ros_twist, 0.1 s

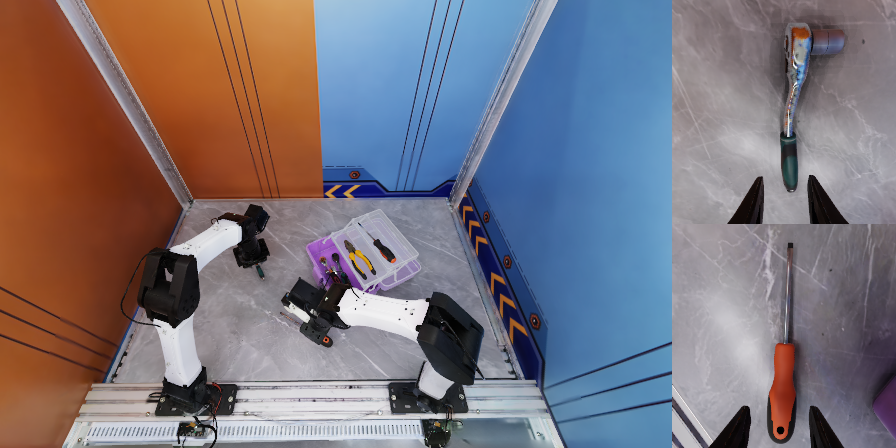R 167 -2 75, 13 25 -96, 86 -50 -1, 42. L 393 209 65, 14 8 -99, 44 -90 -1, 31. Camera -131 -65 883, 65 0 -76, -1 -100 0

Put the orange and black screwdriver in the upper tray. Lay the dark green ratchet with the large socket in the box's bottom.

right_twist: {linear: {x: 0.000, y: 0.000, z: 0.000}, angular: {x: 0.00, y: 0.00, z: 0.00}}
right_gripper: {position: 0.042}
left_twist: {linear: {x: 0.000, y: 0.000, z: 0.000}, angular: {x: 0.00, y: 0.00, z: 0.00}}
left_gripper: {position: 0.031}
